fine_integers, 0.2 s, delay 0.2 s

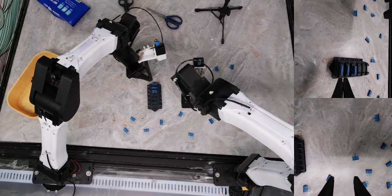R 251 -139 97, 39 -5 -92, -1 -100 5, 30. L 324 13 69, -30 -57 -76, -89 -11 44, 0. Camera -2 -5 845, 31 3 -95, 1 -100 -3
25052,-13923,9746,30312,32,6216,2975,32384,1306,6873,19333,-14957,1522,0

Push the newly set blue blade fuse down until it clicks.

25829,-14968,10603,30990,444,882,2890,29776,2872,9434,21355,-18113,3844,0
